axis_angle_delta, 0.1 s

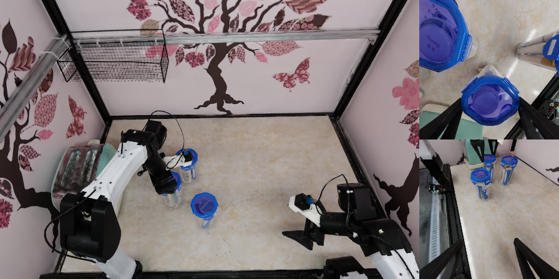R 139 -168 188, 32 75 -58, 92 -39 0, 83. L 298 208 153, 6 -18 -98, -91 -42 2, 86. Camera -125 51 882, 64 1 -77, -1 -100 -2

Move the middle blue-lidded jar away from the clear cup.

right position: 0.0 0.0 0.0; rotation: 0.66 -0.62 0.43 0.1; gripper: 8.2
left position: -0.5 0.0 2.9; rotation: -0.12 0.84 0.53 1.0; gripper: 7.6
